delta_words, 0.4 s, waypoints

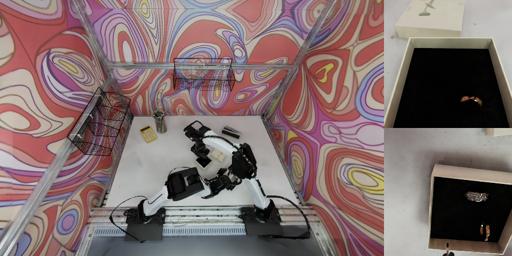R 54 833 433, 1 100 -2, 77 -2 -64, 1. L 253 896 338, 68 42 61, 67 0 -75, 82. Camera 907, 0 78 63, 100 0 0

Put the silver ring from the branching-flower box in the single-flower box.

R right 1 down 23 away 2 tipaway 0 close 1 L left 1 down 2 away 1 tipaway 0 close 3
